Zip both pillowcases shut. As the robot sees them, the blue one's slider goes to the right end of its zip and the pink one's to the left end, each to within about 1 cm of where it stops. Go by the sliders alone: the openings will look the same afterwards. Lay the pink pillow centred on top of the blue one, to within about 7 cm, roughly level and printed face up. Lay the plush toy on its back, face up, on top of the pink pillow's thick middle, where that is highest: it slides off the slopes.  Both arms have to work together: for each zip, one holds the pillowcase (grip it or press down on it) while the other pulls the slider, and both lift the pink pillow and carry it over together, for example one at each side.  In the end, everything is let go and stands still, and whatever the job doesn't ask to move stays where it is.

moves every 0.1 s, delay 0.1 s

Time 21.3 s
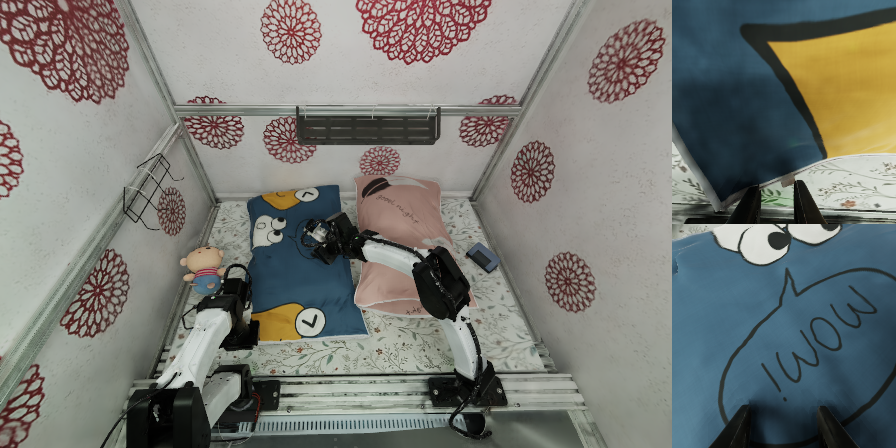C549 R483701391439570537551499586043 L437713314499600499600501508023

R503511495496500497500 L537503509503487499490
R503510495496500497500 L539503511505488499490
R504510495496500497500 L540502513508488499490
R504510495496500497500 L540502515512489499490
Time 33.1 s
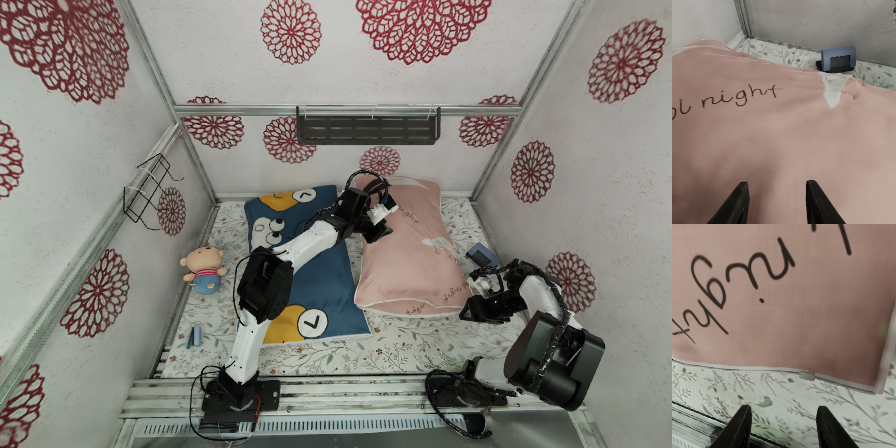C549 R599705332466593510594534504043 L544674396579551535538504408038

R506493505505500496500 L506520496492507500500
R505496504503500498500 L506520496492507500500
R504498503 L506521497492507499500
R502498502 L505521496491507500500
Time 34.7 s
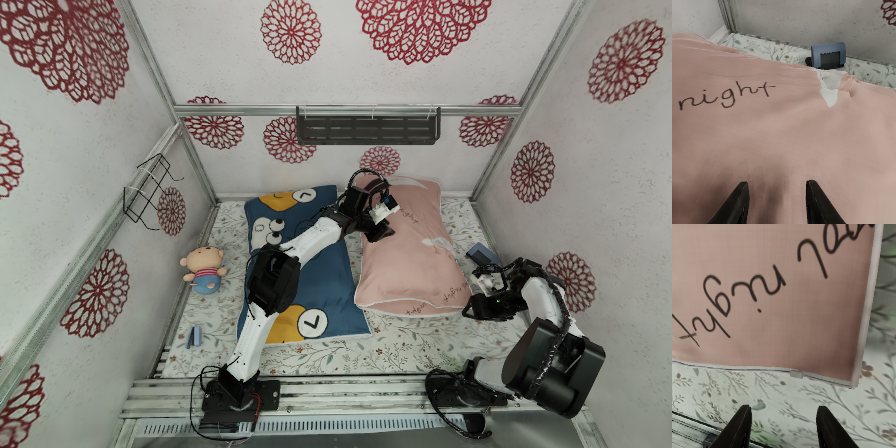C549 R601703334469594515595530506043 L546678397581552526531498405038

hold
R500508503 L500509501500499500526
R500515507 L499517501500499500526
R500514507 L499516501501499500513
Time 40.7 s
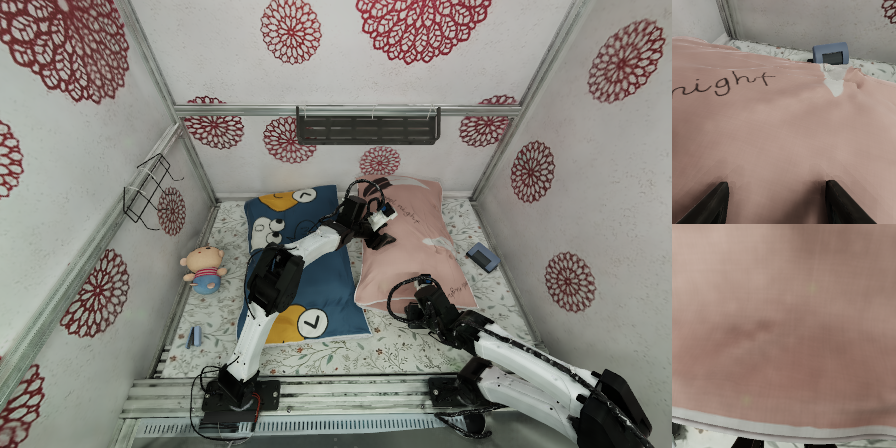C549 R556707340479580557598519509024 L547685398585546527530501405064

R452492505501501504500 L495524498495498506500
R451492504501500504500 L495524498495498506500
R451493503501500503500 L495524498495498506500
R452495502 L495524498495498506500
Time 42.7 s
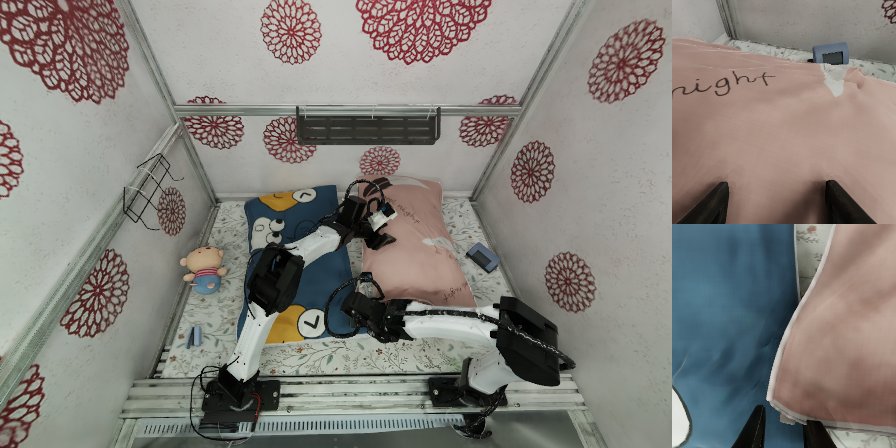C549 R517706340478580556598519512024 L547685398585546527530501405064

R490498498499497501500 L495524498495498506500
R490498498499497501500 L495524498494498506500
R490498498499497501500 L495524498494498506500
R492498498 L495524498495498506500
R494498498 L495524498495498506500
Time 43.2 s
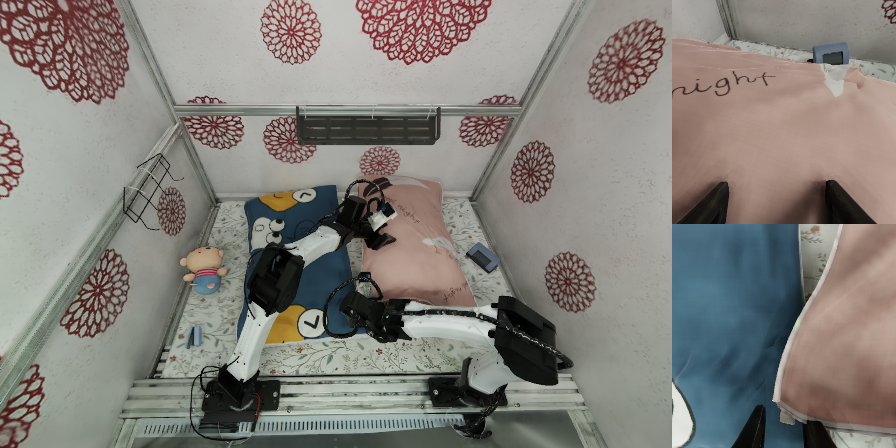C549 R516706340478580556597519512024 L547685398585546527530501405064

R495499498 L495524498494498506500
R496499499 L495524498494498506500
R496499499 L495524498495498506500
R497499499 L495525498494498506500
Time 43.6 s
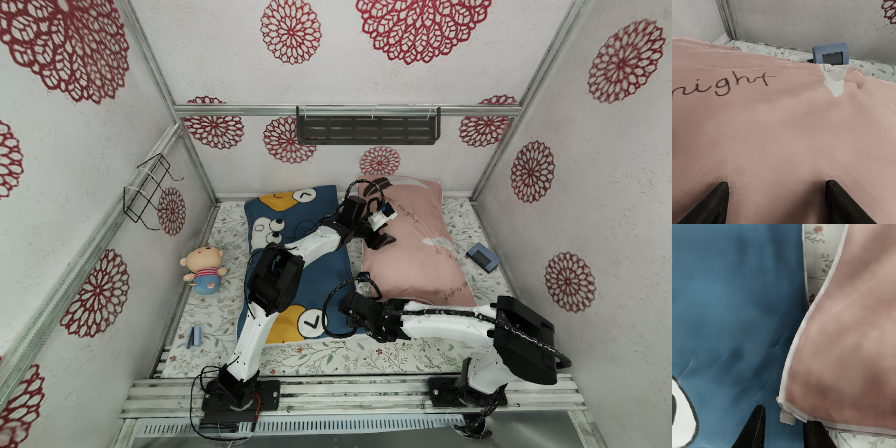C549 R515705340477580556597519513024 L547685398585546527530501405064

R497499499 L495524498494498506500
R497499499 L495524498495498506500
R497499499 L495524498495498506500
R497499499 L495524498494498506500
R497499499 L495525498494498506500
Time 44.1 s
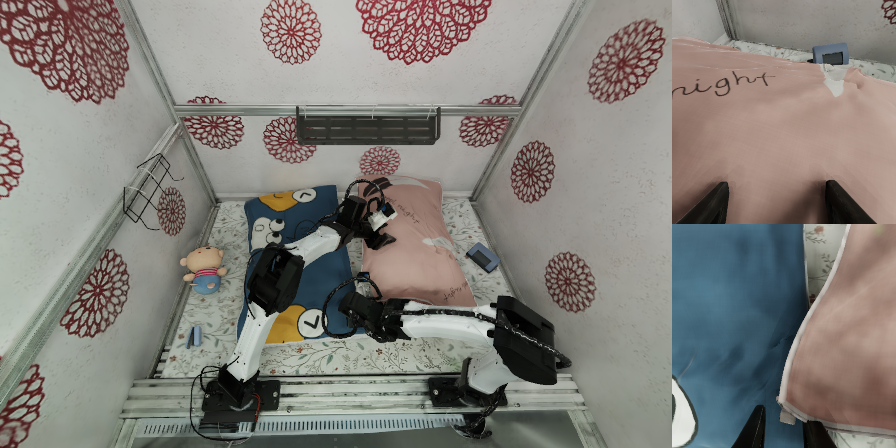C549 R515705340477580556597518513024 L547685398585546527530501405064

R499500500500500501540 L495525498494498506528
R500500501500500500540 L495525498494498506528
R503499505502503499540 L495526497494498506516
R508498511504506498529 L494526497494498507500
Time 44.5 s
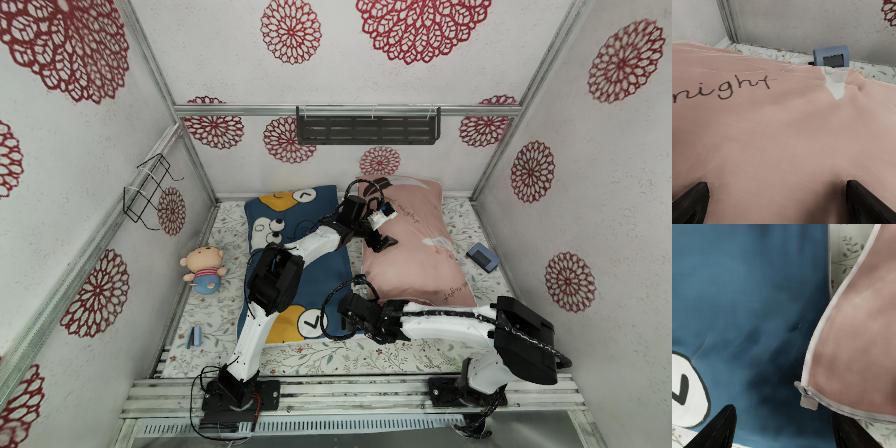C549 R512706337473582550596521518068 L547684399585545528530502405091

R515496506505508496520 L495514497496499505500
R521495500504509494506 L497499497499499502500
R521485496504508494500 L498488498501499500500
R521472497504508496500 L498476498503500498500
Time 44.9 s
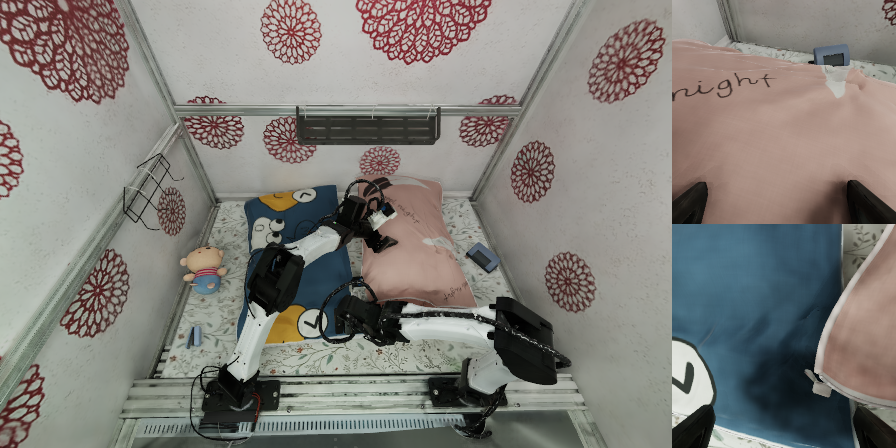C549 R512707334473584547596519521092 L547685399585545528530502405092

R527454509504510504500 L497459496506500496500
R535444519504511510500 L495440494508500494500
R542450527503512512500 L493441497503495492500
R544459533503512511500 L491442501497490488500
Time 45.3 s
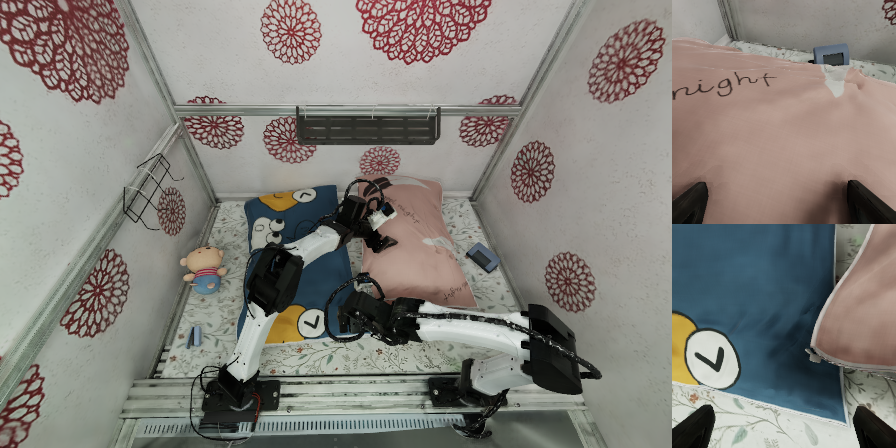C549 R514693332466582547594528520092 L546684398584546528531501405092

R535480525502510505500 L494444503499491488500
R535488523501508503500 L492448507496489486500
R537490525501508503500 L489447511495486485500
R542487531501509506500 L485448513492483483500
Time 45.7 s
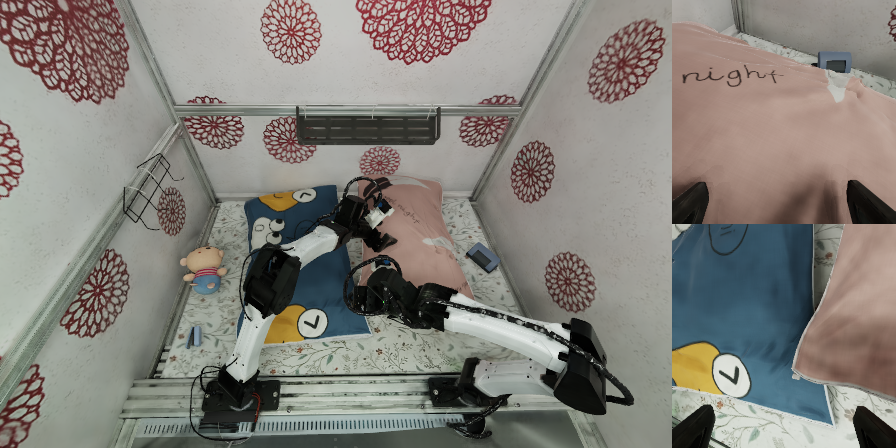C549 R521683339458577547591540516092 L545683398583546530539488409092

R545487534502510507500 L482450514490482483500
R544491532501509506500 L483451515490482483500
R542495532500508506500 L485451514489482483500
R541495533501508506500 L486453513489482483500
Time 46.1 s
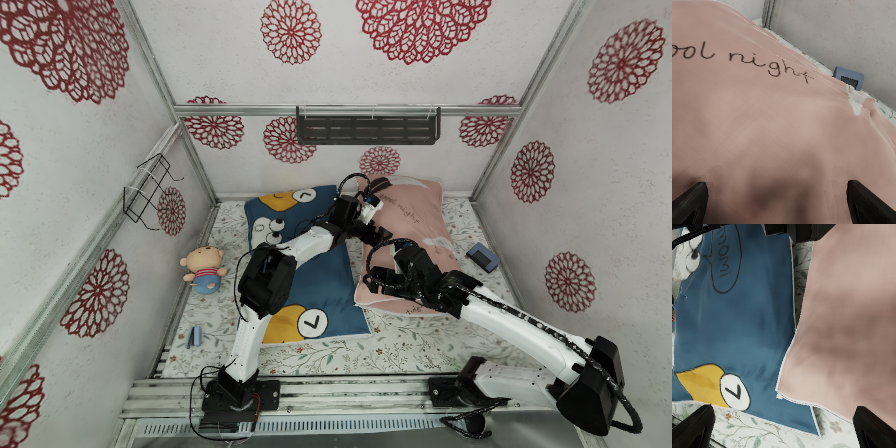C549 R531677349453573549587549510092 L539683401581546537553469421092

R540494534501508507500 L485453512489482483500
R539492534502508508500 L485454512490482483500
R539492535502508508500 L485454512490482483500
R538492537502508507500 L486454512490482483500
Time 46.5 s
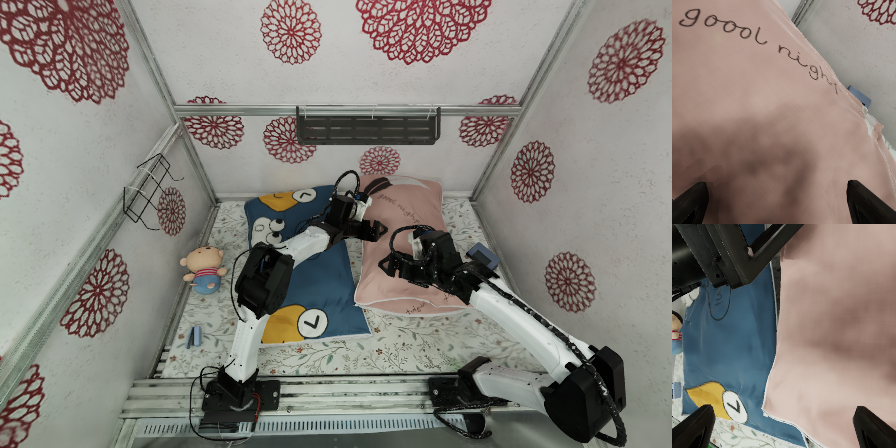C549 R542675358449570550582557504092 L534685404577549542564450441092

R538492538502508507500 L486452513491482483500
R538491539503508507500 L486451513491481484500
R539492538502509507500 L485452513491481484500
R540493538502509507500 L485454512491481484500
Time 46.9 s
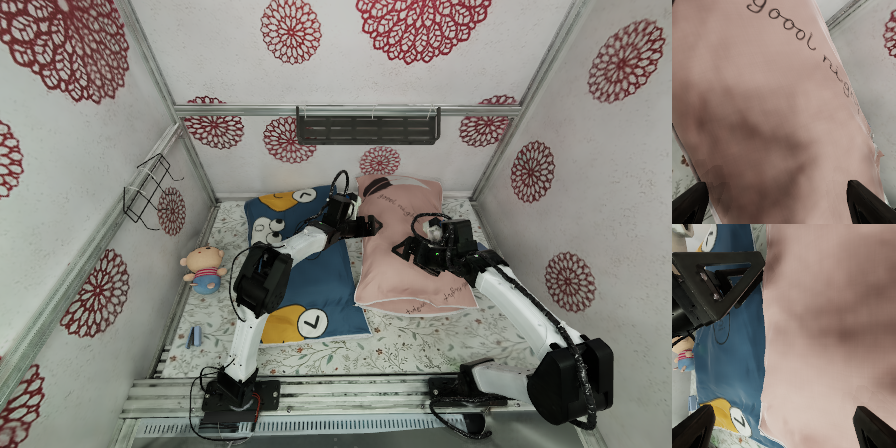C549 R552674369445566551576565498092 L530687406572551546568435465092

R541494538502509507500 L485455513491482484500
R541495537501509507500 L485456513490482484500
R541497536501509507500 L486457513490482484500
R542498536500509507500 L487458514490481485500
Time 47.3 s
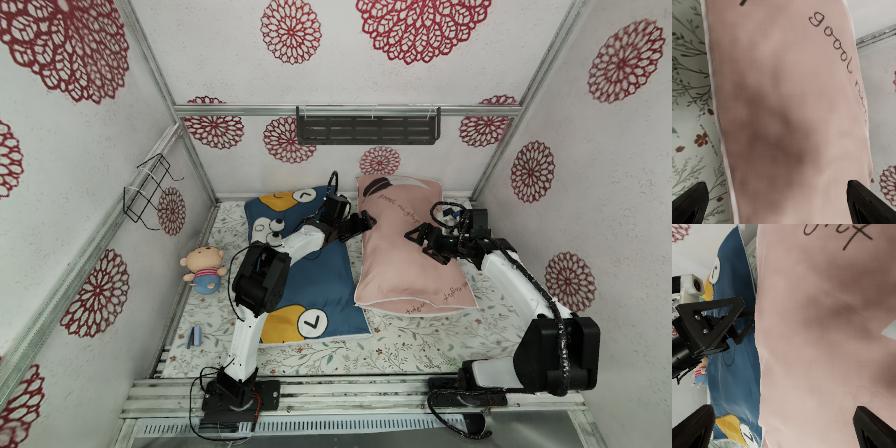C549 R562673380442561554569572494092 L526690408568555548566425492092

R543499535500509507500 L489458515491481485500
R543500535500510508500 L490459517491481485500
R543501534500510508500 L490461518491482484500
R543503534499510508500 L492465521493483485500
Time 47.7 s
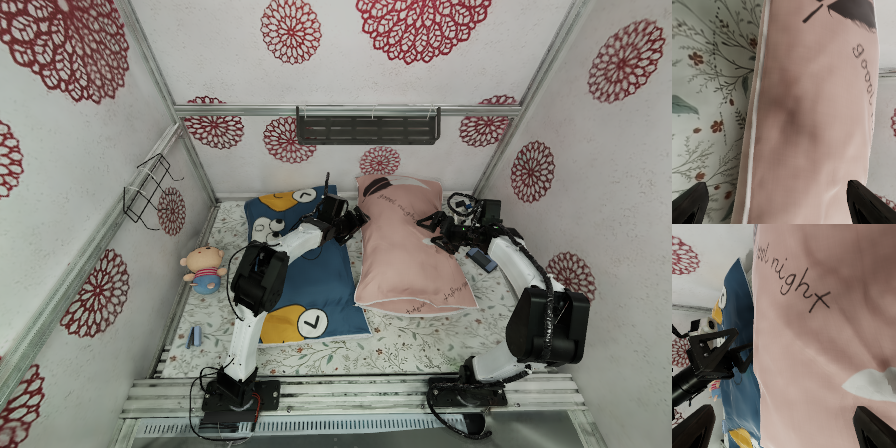C549 R572672390438555556561578490092 L522691410563559550559421518092

R544504534498510508500 L493470523494484486500
R545506534497511509500 L499486525499490490500
R545507533497511509500 L504499525503495494500
R545510532497511510500 L505494520506498496500
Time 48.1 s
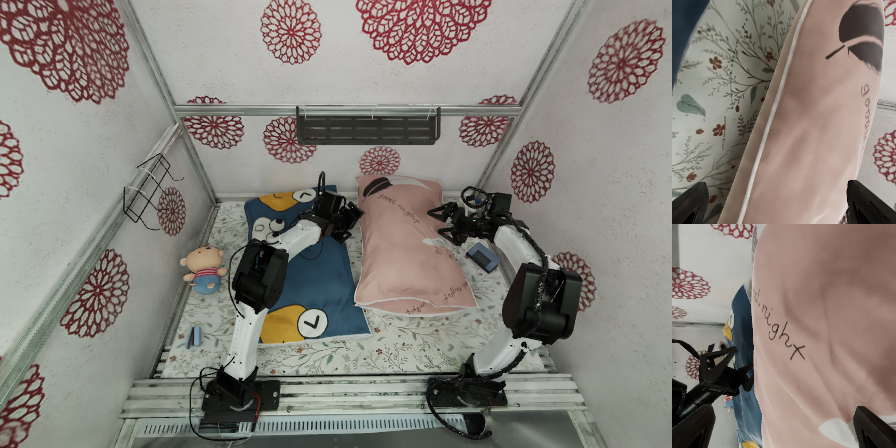C549 R582673401435549558553584487092 L519693413561561551549421536092

R545511532496511510500 L506480517509499495500
R545514532496512510500 L503475513508499496500
R545515532496512510500 L503476511508499496500
R544519531496512510500 L502476511507499496500
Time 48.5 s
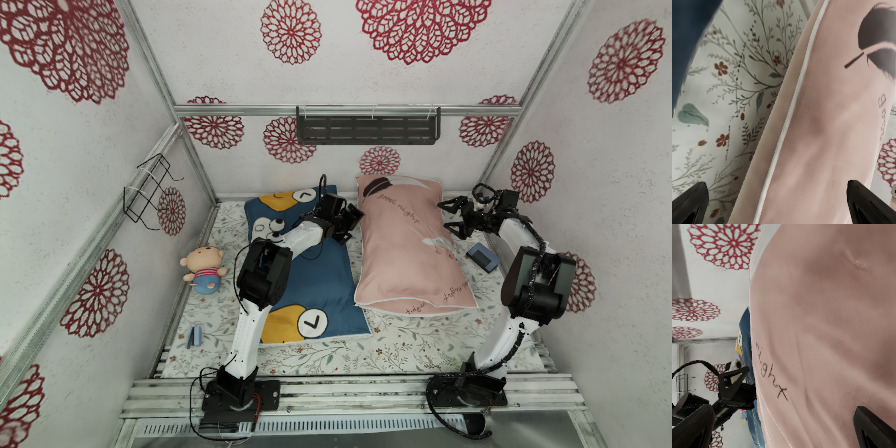C549 R592676411433543561542589483092 L520696415561560552548420536092

R544521531496512510500 L502476511508499496500
R543524530496512510500 L502477510507499497500
R543526529496512510500 L502478509507499497500
R539527527497511508500 L502481507505500498500
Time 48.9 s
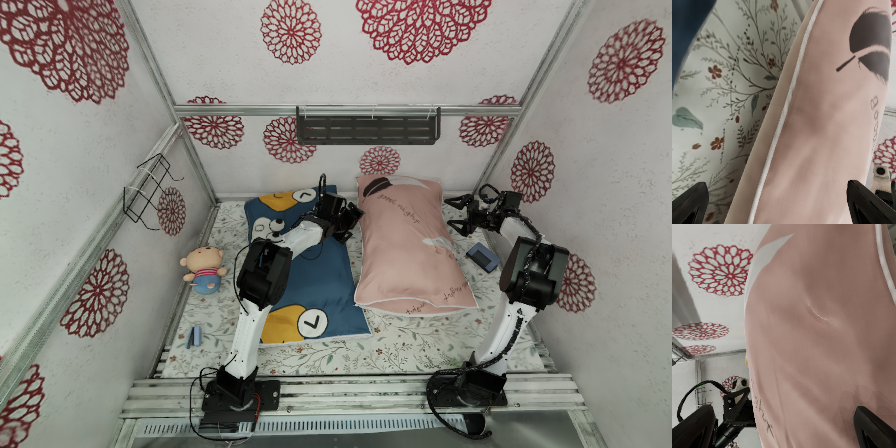C549 R600683421432537563531593479092 L520694417561558553547419535092

R535526524497510506500 L501486504504500498500
R531523520498510504500 L501491501
R526515513498509502500 L500495499
R522515509498509500500 L500497498
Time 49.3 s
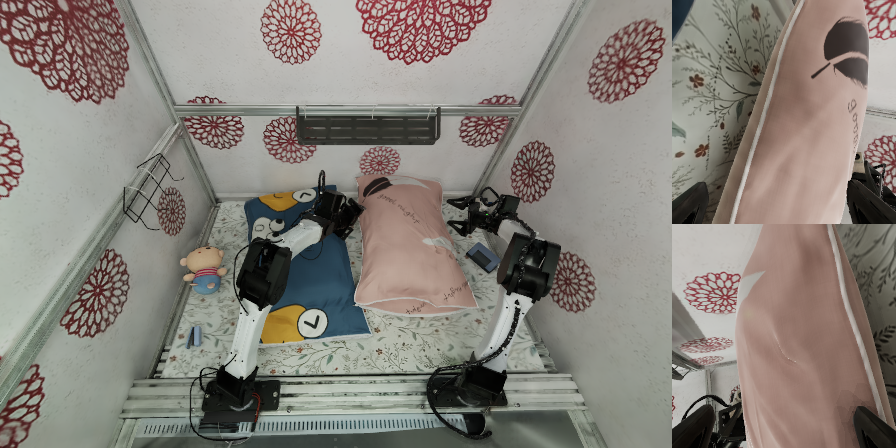C549 R605690428431533565524595478092 L521691419562555556545417532092

R520515507497508499500 L500498498
R519518507497508499500 L500498498
R518521506495508499500 L499498498
R518521505495508499500 L500498498
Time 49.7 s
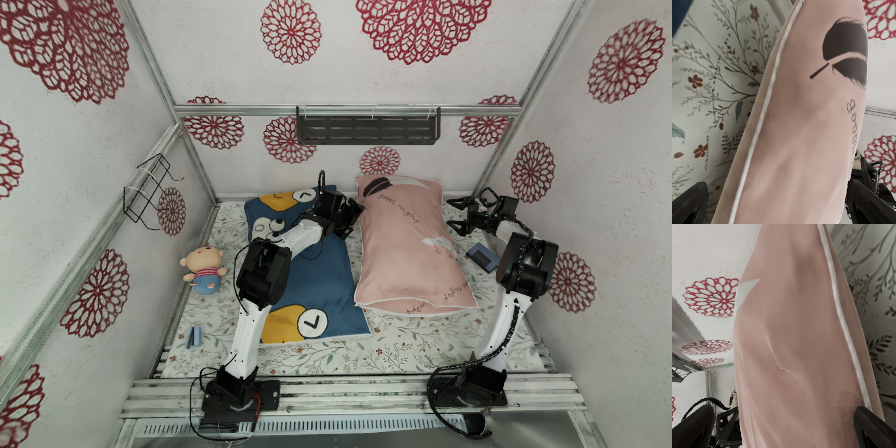C549 R606692429431532565523595478092 L521691419562555556545417531092

R518519504495508499500 L500498498
R519518505496508499500 L500498498
R519518505496508499500 L500498498
R518516505496508499500 L500498498
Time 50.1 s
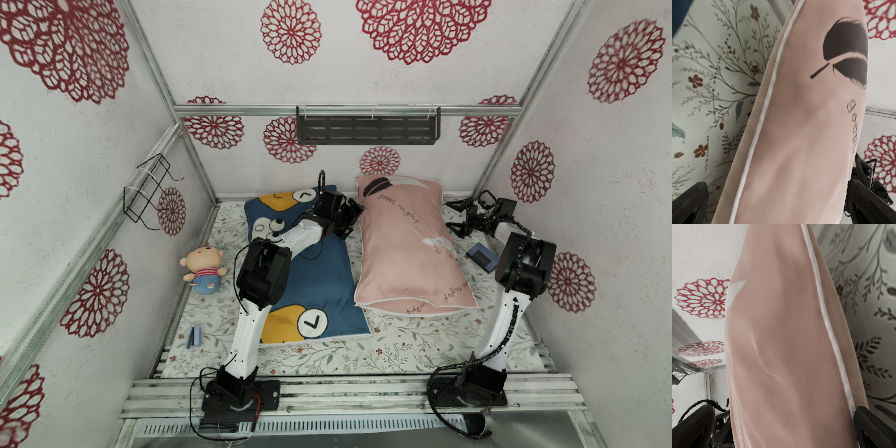C549 R606695429431532565523595477092 L521691419562555556545417531092

R518514504496508499500 L500498498
R518511504496508499500 L500497499
R518510503496508498500 L500497499
R518510503496508499500
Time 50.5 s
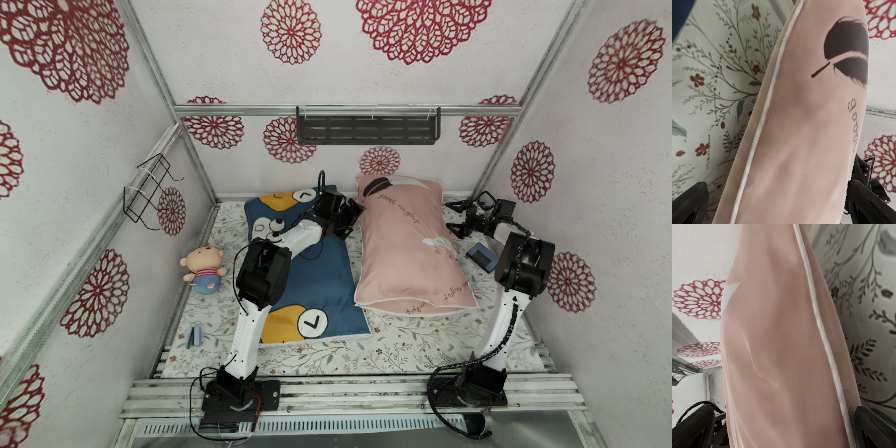C549 R606696430431532565522595477092 L521691418562555556545417532092

R518511503496508499500
R516511503496508498500
R513510502497506498500
R510506501498505498500
